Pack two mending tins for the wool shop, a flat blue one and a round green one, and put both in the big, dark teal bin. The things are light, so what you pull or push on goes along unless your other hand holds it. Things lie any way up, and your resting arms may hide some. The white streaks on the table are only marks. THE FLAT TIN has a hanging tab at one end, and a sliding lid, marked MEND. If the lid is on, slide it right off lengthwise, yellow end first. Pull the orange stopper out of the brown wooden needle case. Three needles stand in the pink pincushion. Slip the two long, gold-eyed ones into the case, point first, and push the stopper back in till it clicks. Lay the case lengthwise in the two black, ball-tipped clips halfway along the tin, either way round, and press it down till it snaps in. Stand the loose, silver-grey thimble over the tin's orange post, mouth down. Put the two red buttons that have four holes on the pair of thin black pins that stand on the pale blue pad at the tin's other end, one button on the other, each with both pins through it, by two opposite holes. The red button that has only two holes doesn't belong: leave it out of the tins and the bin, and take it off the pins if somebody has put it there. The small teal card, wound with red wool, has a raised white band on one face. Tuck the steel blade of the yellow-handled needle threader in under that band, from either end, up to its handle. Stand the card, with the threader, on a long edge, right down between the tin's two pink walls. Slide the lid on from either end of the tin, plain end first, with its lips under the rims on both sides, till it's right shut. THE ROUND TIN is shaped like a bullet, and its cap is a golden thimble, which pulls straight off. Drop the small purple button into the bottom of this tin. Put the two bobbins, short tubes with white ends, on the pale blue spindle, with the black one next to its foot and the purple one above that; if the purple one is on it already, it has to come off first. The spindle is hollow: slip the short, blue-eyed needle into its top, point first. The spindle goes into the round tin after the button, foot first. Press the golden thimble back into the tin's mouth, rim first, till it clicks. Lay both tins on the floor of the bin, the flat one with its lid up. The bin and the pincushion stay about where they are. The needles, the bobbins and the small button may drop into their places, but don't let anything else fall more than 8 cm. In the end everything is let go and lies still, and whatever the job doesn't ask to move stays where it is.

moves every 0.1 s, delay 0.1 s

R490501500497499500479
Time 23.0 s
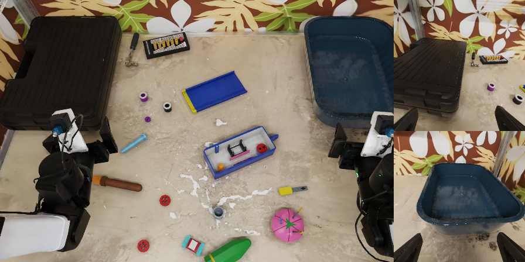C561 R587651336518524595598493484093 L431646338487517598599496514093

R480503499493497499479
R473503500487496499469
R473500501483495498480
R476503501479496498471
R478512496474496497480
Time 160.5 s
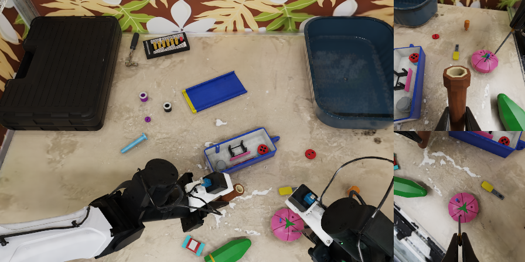C561 R547647278471589536573496569005 L510657296584550521524500403018

R504471502500496501496
R497471508500489504496
R491473511500482505496
R484477512499475506496
R477477511500471508496
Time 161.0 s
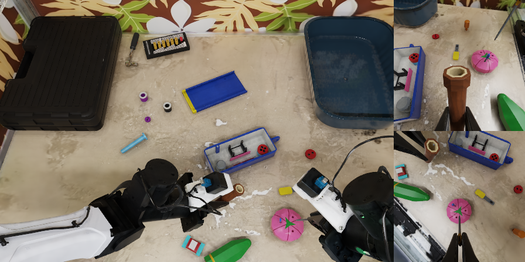C561 R546639284464588532565500576005 L510657296584550521524500403018

R473475513501469511496
R470472513502468513496
R470471514503468513496
R470471514503468514496
R471471513503468514496
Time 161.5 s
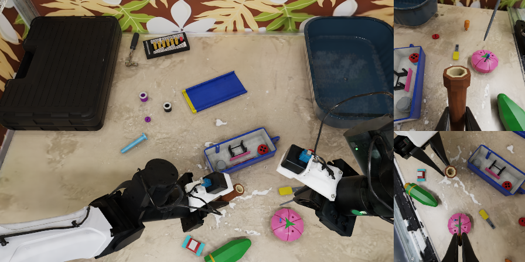C561 R537633293447584515537507592005 L510657296584550521524500403018

R472472513502469514496
R474474510501470513496
R478477506500473512496
R483481500499478510496
R485487495498483508496
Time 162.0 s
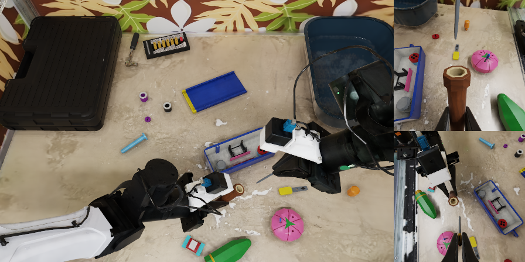C561 R529627302436577501509507599005 L510657296584550521524500403018

R486490492497486507496
R489493491497490505496
R491495491497493504496
R492497490497496503496
R492499490497497503496
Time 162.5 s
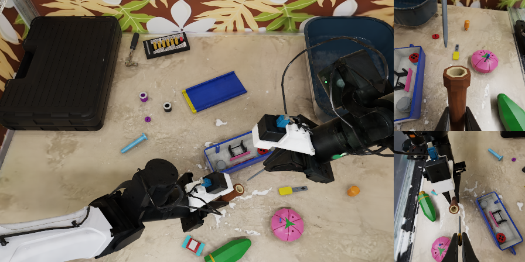C561 R526627302434575495499506600005 L510657296584550521524500403018

R493500491497498503496
R495502491496499502496
R495501491495499502496
R496500490495499502496
R496501491495499502496
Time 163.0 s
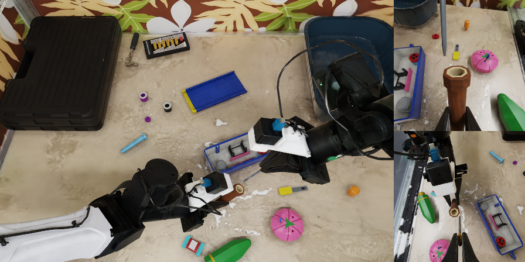C561 R525628302433574495497504600005 L510657296584550521524500403018

R496501490495499502496
R496501490495499502496
R497500490495499501496
R497499490494500501496
R498498491494500501496
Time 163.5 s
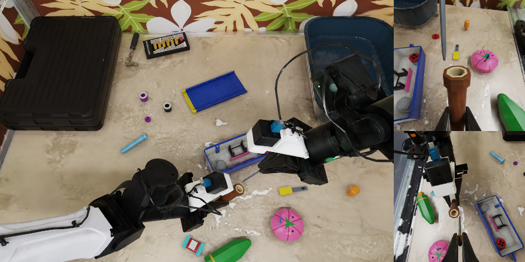C561 R525629302433574495497504600005 L510657296584550521524500403018

R498498491495500501496
R499498492495500501496
R499499493496500501496
R500499495
R501500496
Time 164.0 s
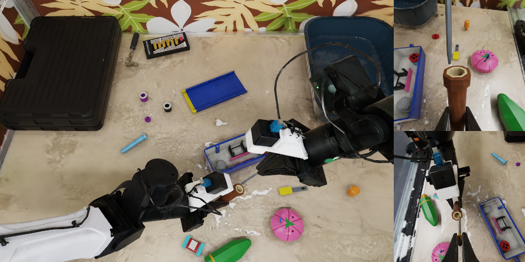C561 R524629301432573492497508600005 L510657296584550521524500403018

R501500498
hold
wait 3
R500500500
R500501500
R499501500
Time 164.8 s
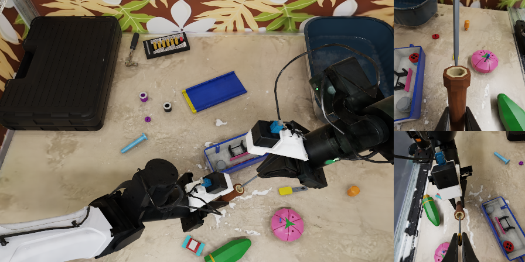C561 R524629300432573491497510599005 L510657296584550521524500403018

R499501499
hold
R499500501
R498500502
R498500502
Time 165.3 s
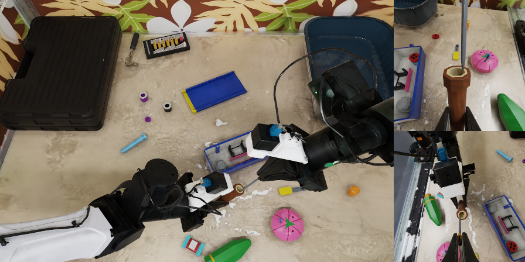C561 R524630299432573490497511599005 L510657296584550521524500403018

R497500502
R497500503
R497500503
R497501503
R497501503
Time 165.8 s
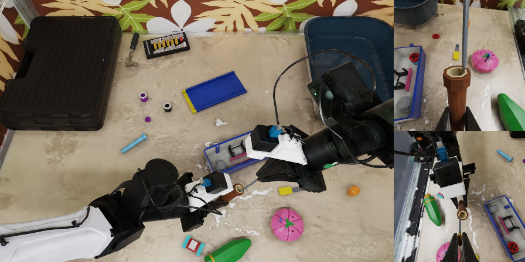C561 R524631299432573490497511599005 L510657296584551521524500403018

R497501503
R496502503
R495503502
R495504502
R495505502 L501498500
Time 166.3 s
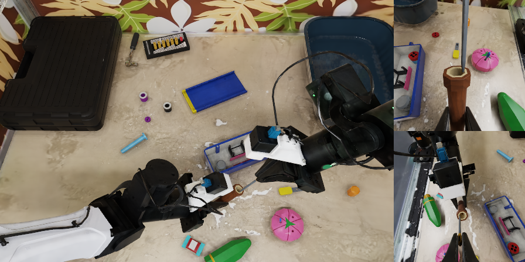C561 R523632299432572490497510599005 L510657296583551521524500403018

R497504502
R498505502
R498504502
R499503501
R499502502
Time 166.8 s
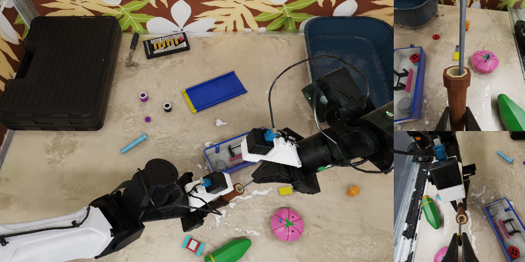C561 R522633299431572491497510599005 L510657296584550521524501403018

R500502502
R500501502
R500501501
R500501502
R500501502
R500501502
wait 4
R497505501500499500496
R494510501
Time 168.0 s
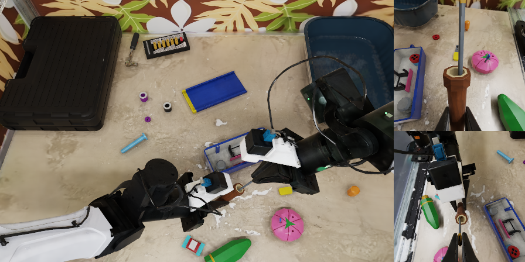C561 R522633299432573491497509600005 L510657296584550521524501403018

R492514501
R492516501499499500496
R493514502
R495510502
R495508502
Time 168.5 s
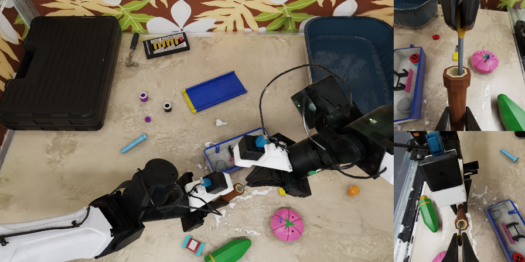C561 R519638298432573490495509599005 L510657296584550521524501403018

R495508501500499500496
R494510501
R495511501
R496509501
R498506502
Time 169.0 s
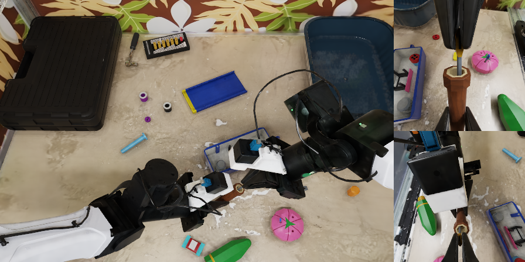C561 R518640298432573489494509599005 L510657296584550521524501403018

R499503502
R499503501
R500503501
R500503501
R500503500
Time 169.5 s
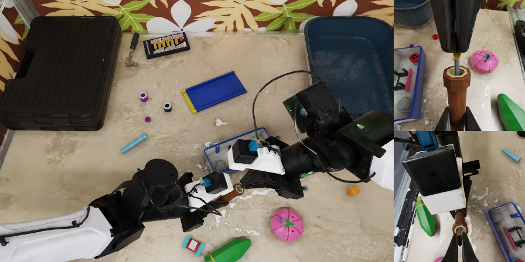C561 R517641298432573489494509599005 L510657296584550521524501403018

R500502500
hold
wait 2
R500500500500500500514
R500500500500500500509
R500500500500500500505
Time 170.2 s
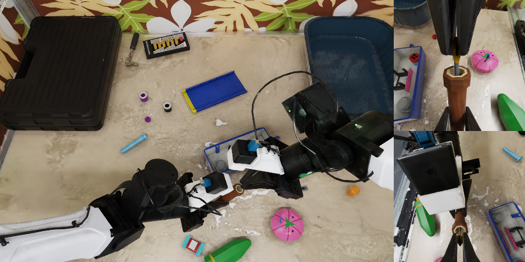C561 R517641299432573489494509599015 L510657296584550521524500403018

hold
hold
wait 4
R506491502
R511482503
R525482504501501499507
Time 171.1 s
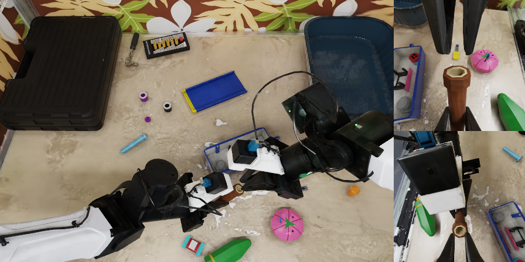C561 R519640299433573489495511599014 L510657296584551521524500403018

R536483506502501499507
R529487501
R530493497503499499514
R532497496504499499514
R541502497504501498507
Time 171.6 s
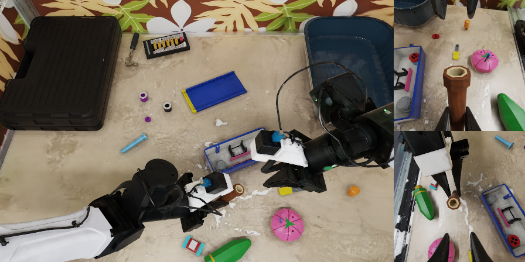C561 R530639302434575493500509600032 L510657296584551521524500403018

R533503495502501498500
R532506493502500496500
R534508494502500496500
R543511495502502495500
R533507495502501496500
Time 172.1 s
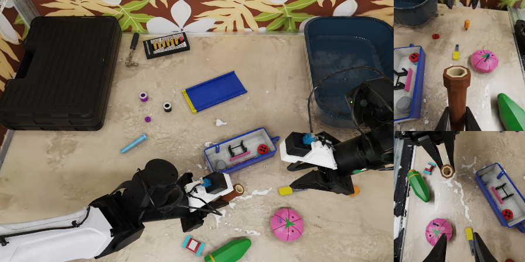C561 R545643303437578499508507599032 L510657296584551521524500403018

R532507493502500495500
R534508494502499495500
R542511495502502494500
R532508493501500495500
R530510492501499495500
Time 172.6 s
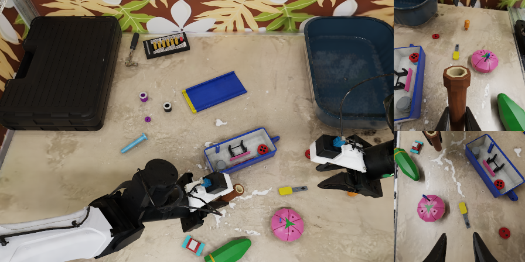C561 R560648304443582506514503599032 L510657296584551521524500403018

R533511493501499495500
R541514493500502495500
R531511493499500496500
R528511492499499496500
R526511492499498496500
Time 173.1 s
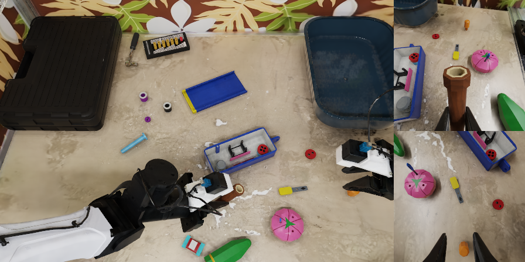C561 R572652305447584510519500598032 L510657296584551521524500403018

R528511492498500497500
R526510493498500497500
R520508493
R512504494
R508505495499498499500
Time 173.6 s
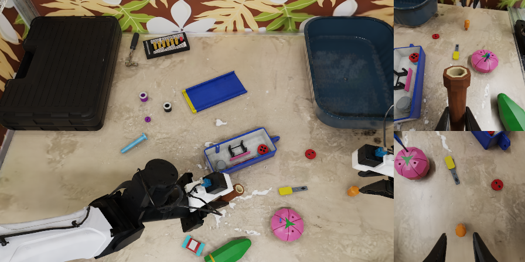C561 R582656304451586511522500598032 L510657296584551521524500403018

R507505495
R507506496
R507507495
R506507496499499499500
R506507496
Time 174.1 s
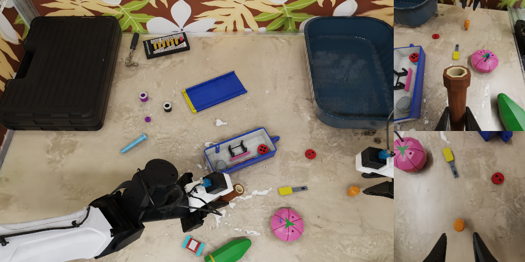C561 R585659304451587511522499598032 L510657296584551521524500403018

R506507496
R505505495
R502502495
R501500494
R500500494
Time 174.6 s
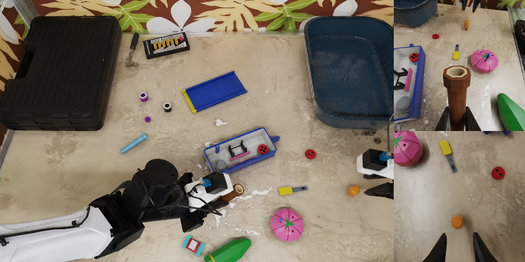C561 R586661305452587512522499598032 L510657296584551521524500403018

R500500494
R500499494
R500499494
R499499495
R498499495
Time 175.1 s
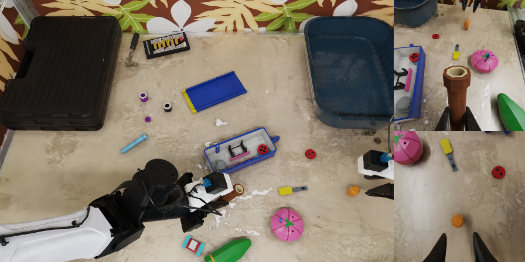C561 R587661304452587512521498598032 L510657296584551521524500403018

R498499497
R499499498
hold
hold
hold
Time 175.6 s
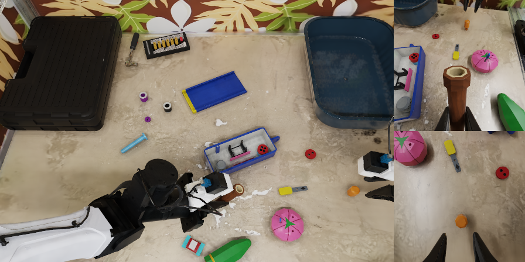C561 R586660303452587510521500598032 L510657296584551521524500403018

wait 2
R496507503
R492513504
R491515505501499500500
R493516506
R496515508
R497514508
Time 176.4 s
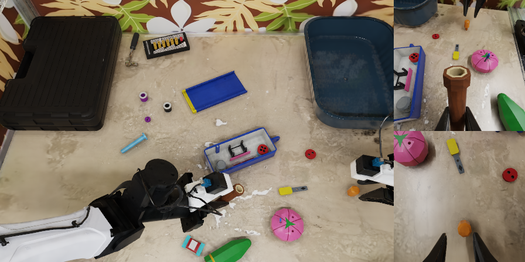C561 R584665303451587508519501598032 L510657296584551521524500403018

R497510507
R498509507
R498510507
R497511506
R497511505
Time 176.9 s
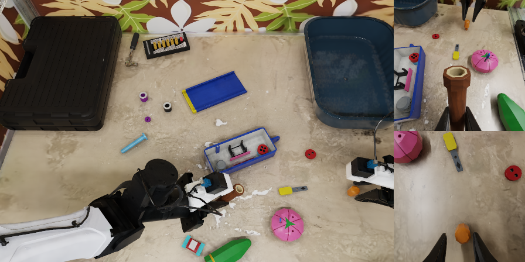C561 R583669303452587509519501598032 L510657296584551521524500403018

R498508505
R498505505
R498503505
R498503504
R498503504
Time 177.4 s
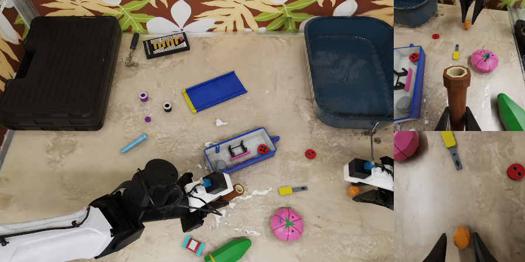C561 R583670304452587509519500598032 L510657296584551521524500403018

R498503503
R498502503501501501477
R498501502501501501477
R499500502501500501488
R499500502501500501492
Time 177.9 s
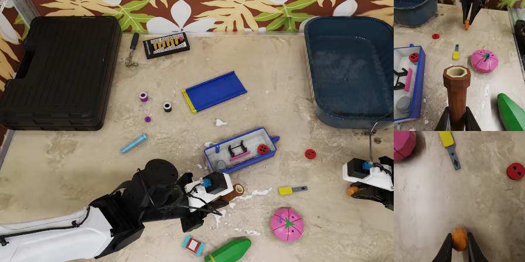C561 R583670304452587510520500598019 L510657296584551521524500403018

R499500501500500501492
R499500501500500501492
hold
hold
hold
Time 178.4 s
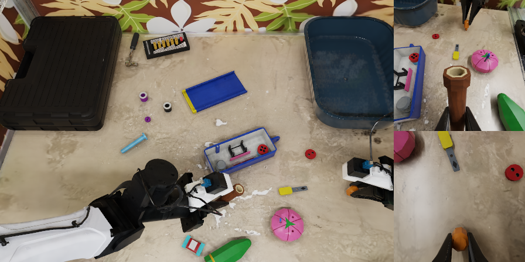C561 R583670305451587510520500598019 L510657296584551521524500403018

hold
R497489499
R494478499
R482470497499500503490
R472465497500501506490
R465467495499501508490
R460469493497502511490
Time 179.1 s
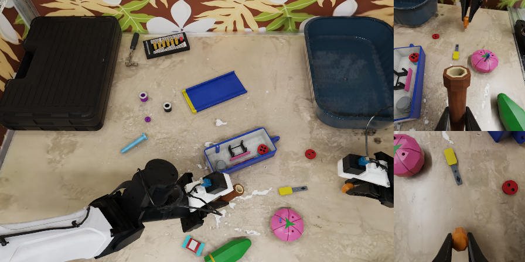C561 R575664304448585509517500598019 L510657296584551521524500403018

R459469494496503512490
R460469495496503513490
R460468496497503513490
R459466497497504514490
R459466498498504514490
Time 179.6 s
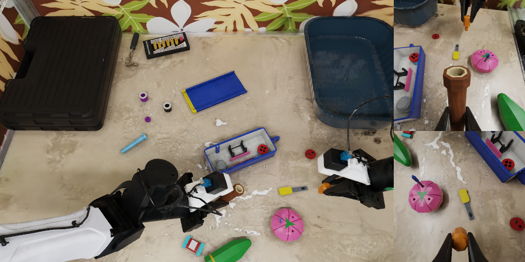C561 R559656302438578504516508598019 L510657296584551521524500403018

R459465499498504514490
R459466501499504514490
R459466502499504514490
R459465504500504514490
R458465504500504515490
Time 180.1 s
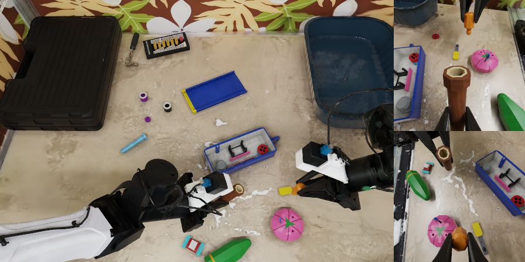C561 R543648299428569500515516598019 L510657296584551521524500403018

R459465505501503515490
R460466505501503515490
R463468505501503514490
R467471505501503512490
R473474505502503511490
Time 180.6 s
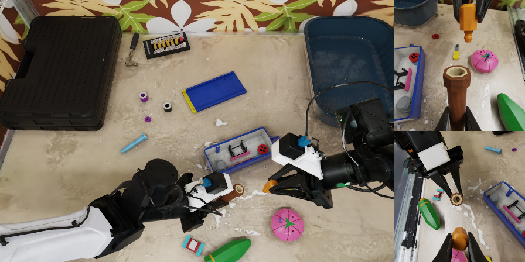C561 R528640298419559498513521597019 L510657296584551521524500403018

R478480504502503509490
R482485504503503507490
R486488504504502506490
R489491505505502505490
R492493506505502504490
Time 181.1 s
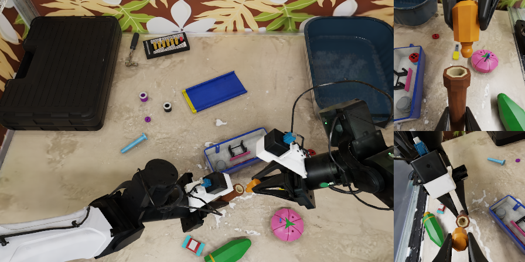C561 R521639298416555498513524596019 L510657296584551521524500403018

R493496505506502503490
R495496506506502503490
R496496506506502503490
R497494508506502502490
R497494507507501502490
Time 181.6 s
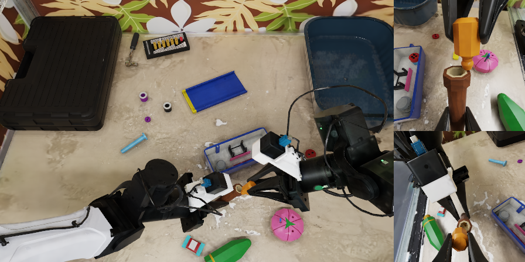C561 R520640297415553498513525596019 L510657296584551521524500403018

R498494507506501502490
R498495507506501501490
R498496506506501501490
R499496506505501501490
R499496507505502501490
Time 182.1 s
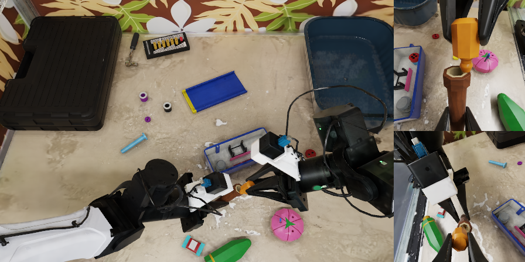C561 R519640297415553498512524596019 L510657296584551521524500403018

R499496507505502501490
R500496507505502501490
R500496506505501501490
R500496504504501501490
R500497503503501500490
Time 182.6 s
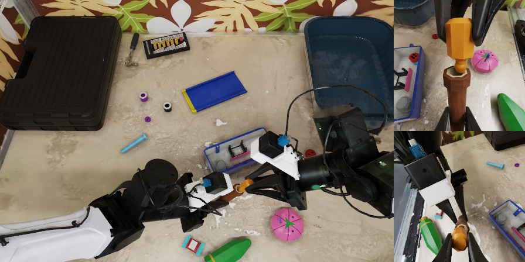C561 R519640298415552500513522597019 L510657296584551521524500403018

R501497501
R501497501
R500498500
hold
hold
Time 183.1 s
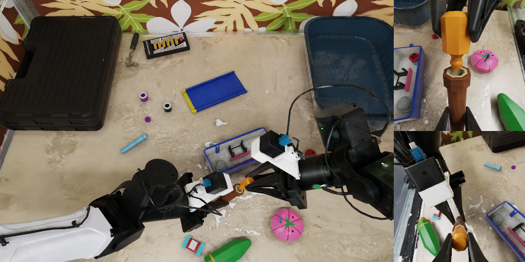C561 R519639299415553502514520597019 L510657296584551521524500403018

R500500499
R500501499
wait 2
R500502499
R500502499
R500503499
R499503499
R498503499
R498502500
R498502500
R498503500
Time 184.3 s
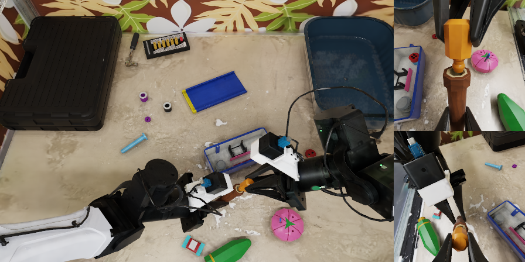C561 R519640298415553502514520597019 L510657296584551521524500403018

R498504500
R498504500
R498504500
R498504500
R498505500
